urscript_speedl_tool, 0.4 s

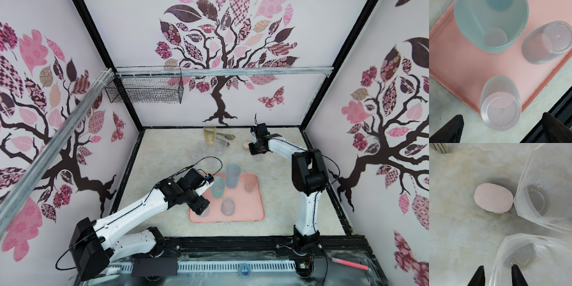R 226 817 629, -7 88 47, 97 -5 22, 27. L -75 756 308, 31 92 26, 68 -2 -73, 81. Camera 896, -1 77 64, 100 1 0

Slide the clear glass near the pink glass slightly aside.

speedl(in_tool([0.051, 0.024, -0.074, -0.14, 0.08, 0.21]), a=5) # right
rq_move(174) # right
speedl(in_tool([0.000, 0.000, 0.000, 0.00, 0.00, 0.00]), a=5) # left
rq_move(25) # left
